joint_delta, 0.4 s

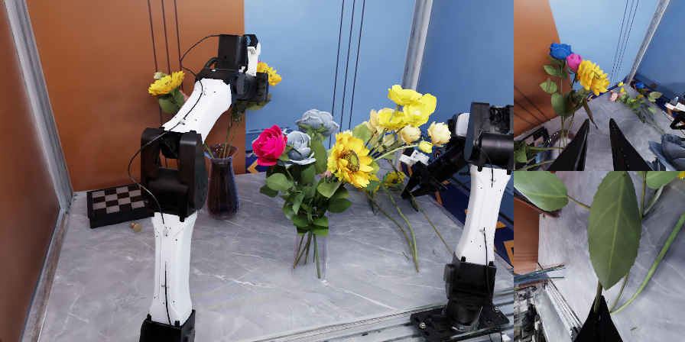R joints -29 110 84 -74 -41 -40, 337 -364 119, 21 64 -74, 19 -77 -61, 2. L joints -29 107 118 -29 7 -2, 477 23 407, 78 -55 -31, -56 -83 6, 29. Camera -512 271 721, 85 -21 -48, -24 -97 0

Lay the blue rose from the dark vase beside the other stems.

R533597613529600577498 L555552554448543564501
